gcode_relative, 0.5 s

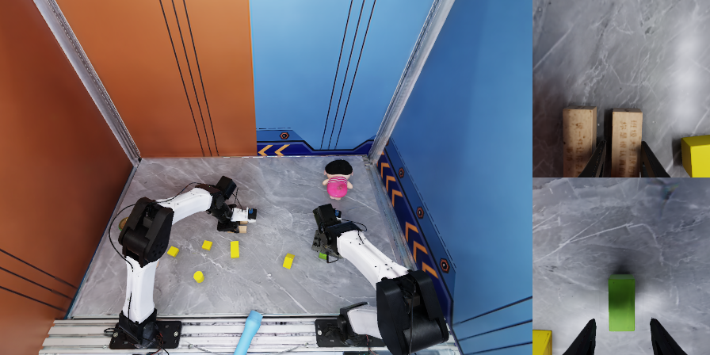R 255 -271 65, 32 -11 -94, -33 -94 0, 52. L 360 59 20, 0 -34 -94, -100 3 -2, 31. Camera -129 -65 899, 65 0 -76, -1 -100 -1

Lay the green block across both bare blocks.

T1 G91 G1 X0.0 Y0.0 Z0.0 A0.1 B0.1 C0.0 S53.3
T2 G91 G1 X4.5 Y0.5 Z29.5 A-0.1 B-0.3 C0.0 S54.6
